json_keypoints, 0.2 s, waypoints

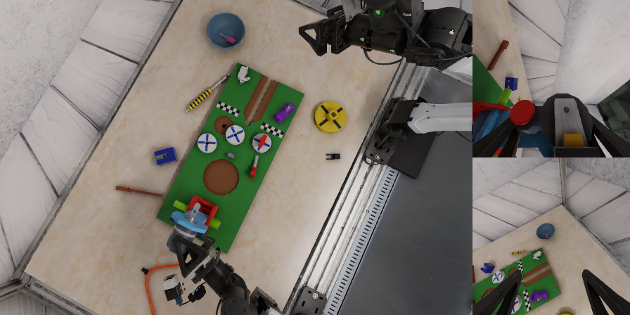R 328 -342 271, 78 -21 -60, -42 -88 -24, 88. L 381 210 183, 94 -33 3, 0 9 100, 76. Camera 318 72 845, 6 -12 -99, -89 -46 0
{"right": {"points": [235.0, -316.8, 342.2, 350.7, -294.6, 283.5, 305.2, -389.5, 257.8]}, "left": {"points": [267.6, 249.8, 179.5, 381.0, 214.9, 230.8, 380.8, 205.9, 135.1]}}

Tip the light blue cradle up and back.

{"right": {"points": [235.1, -316.8, 342.3, 350.8, -294.8, 283.7, 305.4, -389.3, 258.0]}, "left": {"points": [263.2, 257.3, 174.6, 373.8, 221.7, 229.9, 376.1, 207.3, 138.3]}}
